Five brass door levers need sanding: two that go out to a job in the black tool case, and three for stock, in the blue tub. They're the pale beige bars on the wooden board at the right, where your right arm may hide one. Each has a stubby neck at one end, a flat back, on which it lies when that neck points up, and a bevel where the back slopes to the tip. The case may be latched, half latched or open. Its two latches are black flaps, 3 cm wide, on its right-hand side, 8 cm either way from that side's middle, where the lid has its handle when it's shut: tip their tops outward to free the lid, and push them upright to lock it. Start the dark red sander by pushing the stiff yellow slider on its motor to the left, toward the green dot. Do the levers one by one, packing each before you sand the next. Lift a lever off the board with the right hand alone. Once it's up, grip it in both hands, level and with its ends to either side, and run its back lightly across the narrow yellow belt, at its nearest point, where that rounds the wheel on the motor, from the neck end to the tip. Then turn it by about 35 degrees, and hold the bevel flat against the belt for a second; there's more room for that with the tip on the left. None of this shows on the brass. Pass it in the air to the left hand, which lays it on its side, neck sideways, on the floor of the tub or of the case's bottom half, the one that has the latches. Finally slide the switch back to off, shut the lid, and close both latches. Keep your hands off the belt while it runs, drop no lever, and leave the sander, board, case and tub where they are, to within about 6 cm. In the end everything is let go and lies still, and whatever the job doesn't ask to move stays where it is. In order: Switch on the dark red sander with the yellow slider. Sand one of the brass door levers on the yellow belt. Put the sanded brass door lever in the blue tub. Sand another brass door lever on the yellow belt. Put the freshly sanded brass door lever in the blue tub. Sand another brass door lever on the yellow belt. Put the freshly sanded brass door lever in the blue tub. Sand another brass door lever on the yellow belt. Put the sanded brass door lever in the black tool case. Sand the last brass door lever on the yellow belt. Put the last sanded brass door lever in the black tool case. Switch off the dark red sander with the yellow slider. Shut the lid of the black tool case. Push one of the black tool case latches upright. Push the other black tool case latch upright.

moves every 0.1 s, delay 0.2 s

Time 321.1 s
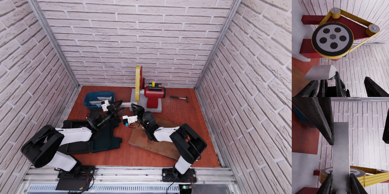C550 R487669377445508583493400505027 L474666374566495575497400497075

R504484507504504505490 L487513503497494504500
R504483507505504505490 L488513503497494504500
R505482507505504505490 L491511503497496504500
R505483506504504505490 L494511503497497504500
R505484506504504505490 L497512502497499504500
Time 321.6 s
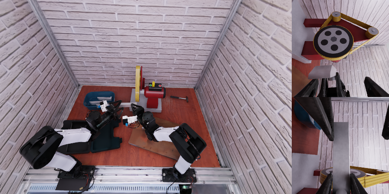C550 R486669377445508583493400505027 L472666374563496577497400497075

R504485505503503504490 L498512501497499503500
R504486505503503504490 L500512500497500503500
R503486504503502504490 L500511500497501503500
R504486504503502504490 L501512500497501503500
R503486504503502504490 L501512499497501503500
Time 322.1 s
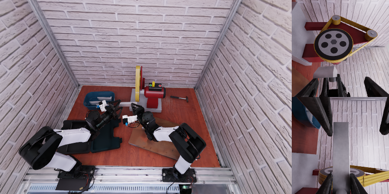C550 R486669377446507584494400504027 L470666375561496579498400496075

R503486504503502504490 L501512500497501503500
R503486504503502504490 L501511500497501503500
R503487504503502504490 L501511499497501503500
R503487504503502504490 L501512499497501502500
R503487504503502504490 L501512499496501502500
